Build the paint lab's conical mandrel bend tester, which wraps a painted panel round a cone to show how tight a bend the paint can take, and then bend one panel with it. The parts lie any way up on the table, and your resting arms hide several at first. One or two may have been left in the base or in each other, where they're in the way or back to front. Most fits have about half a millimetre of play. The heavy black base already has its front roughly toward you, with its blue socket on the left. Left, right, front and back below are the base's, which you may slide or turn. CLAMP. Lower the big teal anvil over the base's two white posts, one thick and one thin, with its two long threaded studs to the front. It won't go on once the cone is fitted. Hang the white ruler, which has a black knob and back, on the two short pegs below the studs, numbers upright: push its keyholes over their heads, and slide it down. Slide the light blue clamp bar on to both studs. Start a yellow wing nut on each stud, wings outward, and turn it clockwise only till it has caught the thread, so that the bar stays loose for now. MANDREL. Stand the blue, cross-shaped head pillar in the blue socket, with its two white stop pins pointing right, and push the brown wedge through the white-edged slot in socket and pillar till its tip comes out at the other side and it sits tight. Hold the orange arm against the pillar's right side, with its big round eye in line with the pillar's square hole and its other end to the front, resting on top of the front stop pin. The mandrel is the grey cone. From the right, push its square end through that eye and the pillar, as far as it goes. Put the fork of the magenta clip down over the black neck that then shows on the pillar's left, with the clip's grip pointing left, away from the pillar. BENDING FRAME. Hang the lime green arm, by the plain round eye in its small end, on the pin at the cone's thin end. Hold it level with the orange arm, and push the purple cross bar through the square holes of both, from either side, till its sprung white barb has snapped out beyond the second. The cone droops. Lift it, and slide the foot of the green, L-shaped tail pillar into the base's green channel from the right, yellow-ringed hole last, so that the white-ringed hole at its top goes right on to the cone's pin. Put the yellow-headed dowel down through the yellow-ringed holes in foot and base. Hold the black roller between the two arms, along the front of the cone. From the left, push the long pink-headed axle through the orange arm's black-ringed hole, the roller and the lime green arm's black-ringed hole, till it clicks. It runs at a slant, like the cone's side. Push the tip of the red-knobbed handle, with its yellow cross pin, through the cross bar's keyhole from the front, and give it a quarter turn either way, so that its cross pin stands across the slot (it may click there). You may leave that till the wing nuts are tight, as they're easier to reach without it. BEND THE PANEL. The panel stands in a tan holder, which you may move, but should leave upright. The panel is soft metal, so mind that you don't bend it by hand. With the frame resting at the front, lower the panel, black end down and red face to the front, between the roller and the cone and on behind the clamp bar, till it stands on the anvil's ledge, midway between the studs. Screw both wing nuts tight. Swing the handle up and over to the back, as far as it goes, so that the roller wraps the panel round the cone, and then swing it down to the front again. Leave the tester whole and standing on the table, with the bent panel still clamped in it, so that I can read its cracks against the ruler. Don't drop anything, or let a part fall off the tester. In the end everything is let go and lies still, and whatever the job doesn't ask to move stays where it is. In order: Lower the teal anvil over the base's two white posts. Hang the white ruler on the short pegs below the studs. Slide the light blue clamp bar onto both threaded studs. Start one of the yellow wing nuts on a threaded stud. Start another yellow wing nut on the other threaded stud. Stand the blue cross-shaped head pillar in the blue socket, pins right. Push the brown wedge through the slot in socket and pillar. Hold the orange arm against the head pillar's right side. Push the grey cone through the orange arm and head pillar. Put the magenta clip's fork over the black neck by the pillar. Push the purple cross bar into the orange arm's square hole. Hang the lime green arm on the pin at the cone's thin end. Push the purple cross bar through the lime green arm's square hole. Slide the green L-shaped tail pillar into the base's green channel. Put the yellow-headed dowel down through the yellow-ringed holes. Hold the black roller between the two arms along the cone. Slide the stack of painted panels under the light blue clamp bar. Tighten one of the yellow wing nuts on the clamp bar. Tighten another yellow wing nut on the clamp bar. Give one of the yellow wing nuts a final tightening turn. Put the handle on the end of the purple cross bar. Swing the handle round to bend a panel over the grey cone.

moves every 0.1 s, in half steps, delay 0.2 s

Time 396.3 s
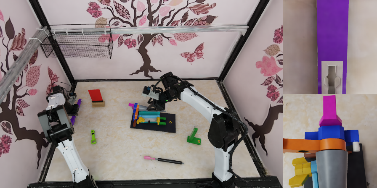C551 R510681380433573509518504598044 L390717390501598521600499500018

L528374447530536516490
L543400472533542518490
L547420500537546520490
L546434521540546522490
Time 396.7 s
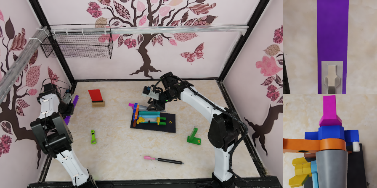C551 R510681380433573509518504598044 L392700382499596529600504492018

L547440531539548524490
L551438531541548525490
L551432531544546527490
L550430526547546526490
